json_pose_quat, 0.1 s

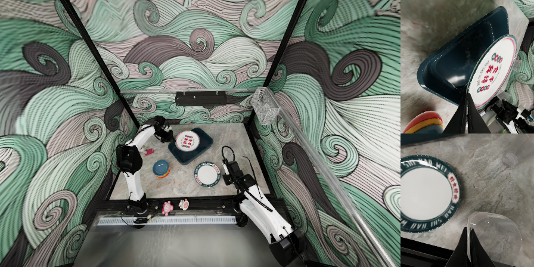R 171 -250 102, 50 9 -86, 34 -93 10, 7. L 426 136 160, 13 -51 -85, 10 -84 53, 4. Camera -135 -70 894, 65 0 -76, -1 -100 -1
{"right": {"position": [0.171, -0.250, 0.102], "rotation": [0.004, 0.948, 0.182, 0.260], "gripper": 0.007}, "left": {"position": [0.426, 0.136, 0.160], "rotation": [0.271, 0.959, 0.065, 0.049], "gripper": 0.004}}

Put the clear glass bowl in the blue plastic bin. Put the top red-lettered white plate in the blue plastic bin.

{"right": {"rotation": [0.004, 0.948, 0.182, 0.261], "gripper": 0.000}, "left": {"position": [0.419, 0.139, 0.143], "rotation": [0.281, 0.957, 0.067, -0.002], "gripper": 0.000}}
